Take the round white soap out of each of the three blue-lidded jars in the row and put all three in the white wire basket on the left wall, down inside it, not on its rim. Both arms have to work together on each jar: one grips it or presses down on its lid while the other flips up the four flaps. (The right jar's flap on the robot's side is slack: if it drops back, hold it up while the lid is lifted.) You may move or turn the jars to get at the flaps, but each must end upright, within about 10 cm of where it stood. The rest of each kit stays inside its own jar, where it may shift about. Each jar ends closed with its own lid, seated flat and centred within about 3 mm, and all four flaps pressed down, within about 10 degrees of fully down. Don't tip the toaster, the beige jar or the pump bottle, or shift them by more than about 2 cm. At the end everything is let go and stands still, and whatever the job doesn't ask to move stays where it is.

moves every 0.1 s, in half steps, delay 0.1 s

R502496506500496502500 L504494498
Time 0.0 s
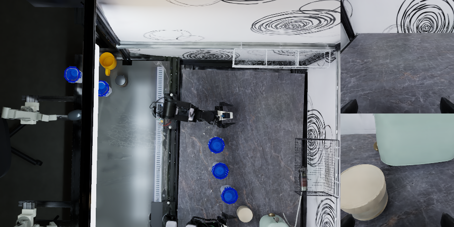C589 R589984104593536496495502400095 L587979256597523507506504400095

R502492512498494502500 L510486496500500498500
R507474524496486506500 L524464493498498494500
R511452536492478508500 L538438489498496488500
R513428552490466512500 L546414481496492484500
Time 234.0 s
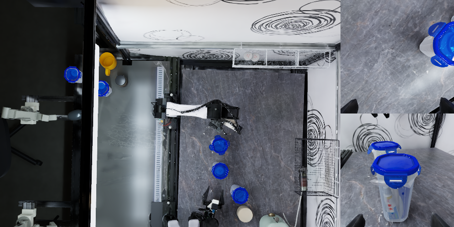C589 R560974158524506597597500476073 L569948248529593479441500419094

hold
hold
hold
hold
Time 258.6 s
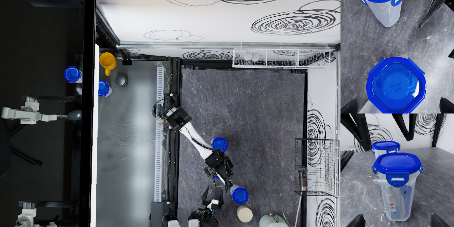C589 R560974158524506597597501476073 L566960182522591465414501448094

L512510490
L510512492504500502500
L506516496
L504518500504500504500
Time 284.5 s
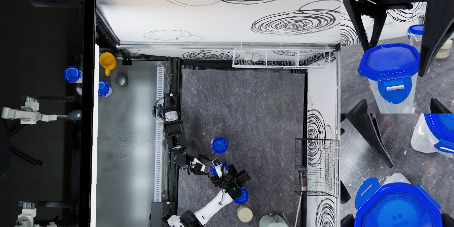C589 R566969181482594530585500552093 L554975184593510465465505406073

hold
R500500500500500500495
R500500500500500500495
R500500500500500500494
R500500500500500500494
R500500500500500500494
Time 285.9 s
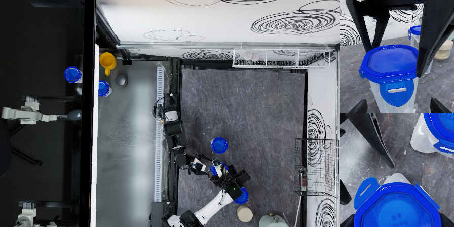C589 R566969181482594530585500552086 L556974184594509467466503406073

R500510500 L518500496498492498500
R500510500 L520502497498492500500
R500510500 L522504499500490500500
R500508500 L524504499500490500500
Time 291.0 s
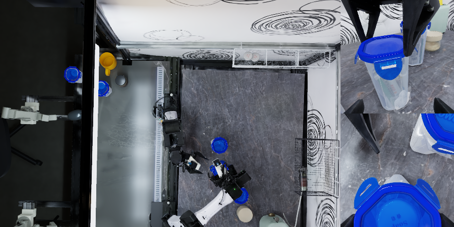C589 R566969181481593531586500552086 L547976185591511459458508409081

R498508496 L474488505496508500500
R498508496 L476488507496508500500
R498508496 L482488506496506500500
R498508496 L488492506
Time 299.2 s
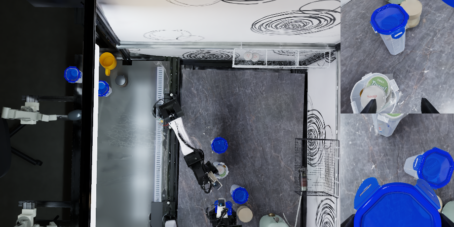C589 R567948135517591538598480504085 L559956174556571457431511428053

R488500500 L503516546541528547500
R494498502 L497516546537526543500
L487518542531524537500
L485514538527522531500
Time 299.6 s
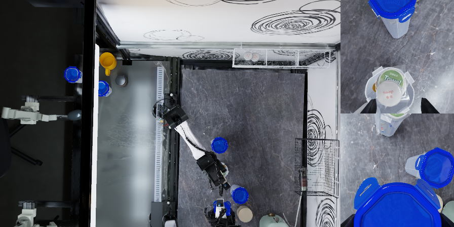C589 R566948134518591538598479505085 L564957179538586467424508436053

L485508532521520527500
L491504528519516524500
L493500528517514520500
L493500524512512518500
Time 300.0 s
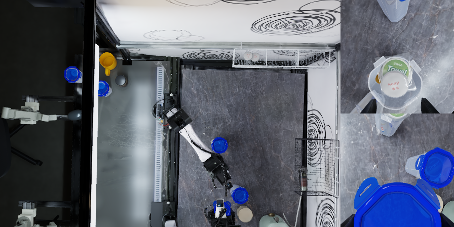C589 R566948134518591538598479505085 L565960183524594475419505442053

L493498524512512516500
L495498524512512518500
L494496518508510514500
L492494514506508510500
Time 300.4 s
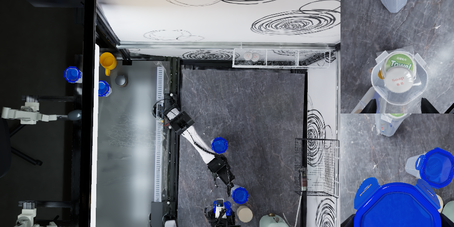C589 R566948134518591538598479505085 L566961185518596479417504445053

L488494512504506508500
L490492508502506506500
L492490506500504506500
L494490504500504506500
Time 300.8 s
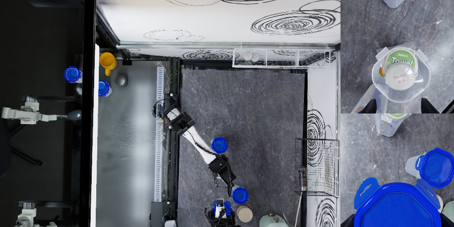C589 R566948135517591538598479505085 L565961186516597481416503446053

L496492504
L498496504
L496502504
hold
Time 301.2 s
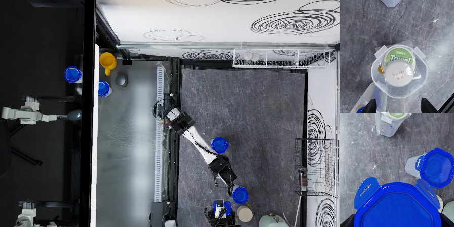C589 R566948135517591538598479505085 L564960186514597480415502447053

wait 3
L504502496500502498500
L504506494
L508512488500506500500
L512516484502510500500
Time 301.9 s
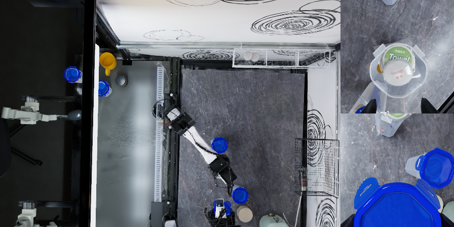C589 R566948135517591538598479505085 L564960186513597481415501448053

L513518476502512500500
L513516474500514498500
L509514476500514498500
L507514478500512498500
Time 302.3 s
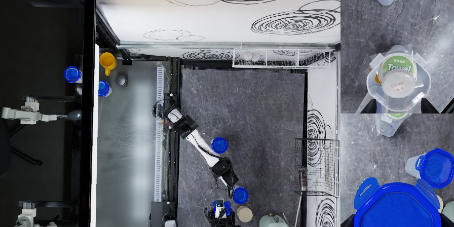C589 R566948135517591538598479505085 L566964184511598483412501453053

L507512480500510500500
L504514484500506500500
L502512488
L498512492500504500500
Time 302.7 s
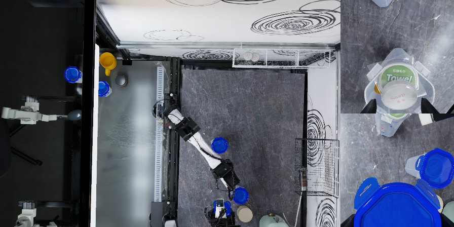C589 R566948135517591538598479505085 L567967182510598484411501455053

L498514492500502502500
L496518494502502504500
L496520494
L496518494502502502500
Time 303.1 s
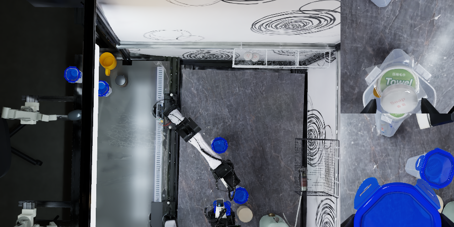C589 R566948135517591538598479505085 L567968182508598484410501456053

L496514496
L496516496502502502500
L496516496
L496518498
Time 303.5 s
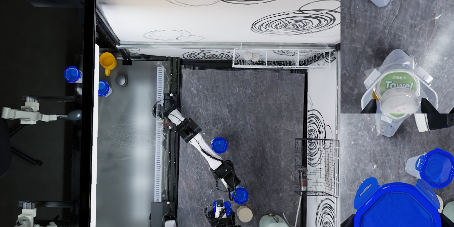C589 R566948135517591538598479505085 L567969181508598484410501456053

L496514498
L496510498
L494510498
L494510498
L494508498
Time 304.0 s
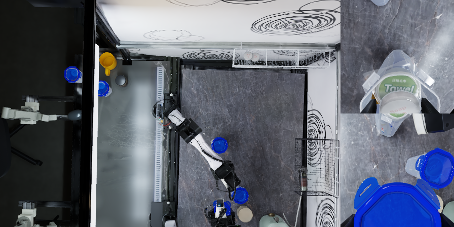C589 R566948135517591538598479505085 L567970181508599485410500456053

L496506500
L496504500
hold
hold
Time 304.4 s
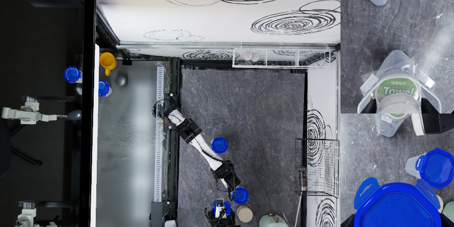C589 R566948135517591538598479505085 L567971181508598484410500456053

hold
L498500504
L498500504
L498500504
hold
L498500502502500502495
L500500502502500500495
L500500500502500500494
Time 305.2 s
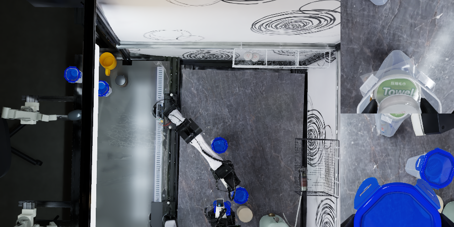C589 R566948135517591538598479505085 L567971181507599485410500456050

L502498498500500500494
L502498498500500500494
L504498496500500498494
L504496496500500498494
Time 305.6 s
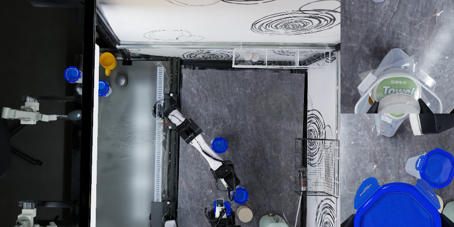C589 R566948135517591538598479505085 L567972182506599486410500456042

L504494496498500498494
L504494496498500498495
L504494496498500498495
L504496498498500498507
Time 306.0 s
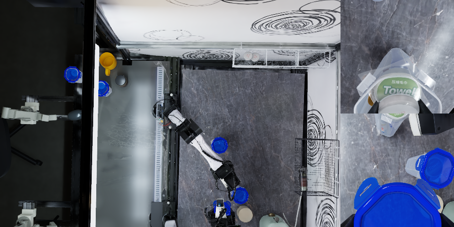C589 R566948135517591538598479505085 L567971182506599486410500456040

L502496498
hold
hold
L502498500500500498490
L502496500
